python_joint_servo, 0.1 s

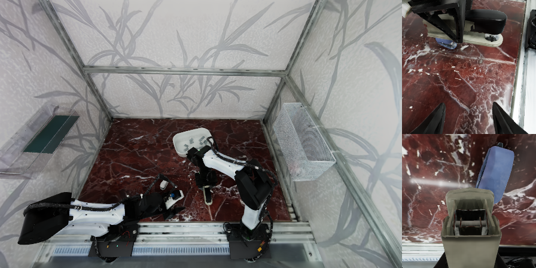R joints 42 102 72 -71 -5 34, 188 -114 77, -21 -7 -98, 14 -99 4, 36. L joints -69 68 13 23 -4 -1, 117 13 74, 35 -77 -54, -91 -41 -1, 57. Camera -130 -64 901, 63 -2 -78, -1 -100 3
right.servo_j([0.730, 1.784, 1.253, -1.247, -0.082, 0.585])
right.gripper.move(0.036)
left.servo_j([-1.209, 1.188, 0.221, 0.397, -0.073, -0.022])
left.gripper.move(0.057)

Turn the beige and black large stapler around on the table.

right.servo_j([0.705, 1.724, 1.231, -1.234, -0.104, 0.660])
right.gripper.move(0.029)
left.servo_j([-1.257, 1.224, 0.279, 0.420, -0.045, -0.010])
left.gripper.move(0.056)
